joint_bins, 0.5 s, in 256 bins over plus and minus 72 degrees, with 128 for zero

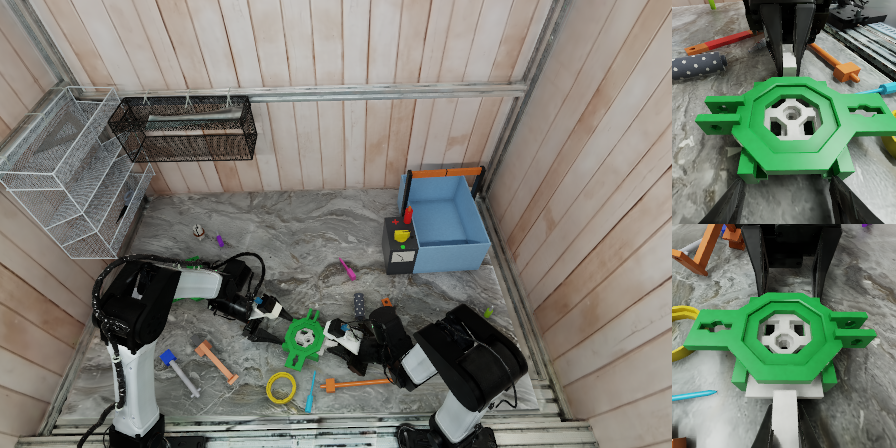R joints 30 95 13 45 -35 -24, 216 -70 24, 28 82 -50, 95 -33 0, 14. L joints -18 123 63 -32 65 92, 266 53 22, -31 -85 -42, -94 34 0, 61. Camera -115 -96 903, 63 1 -78, -2 -100 -3

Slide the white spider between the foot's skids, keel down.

130 130 130 129 130 130 0 128 128 128 128 128 128 165
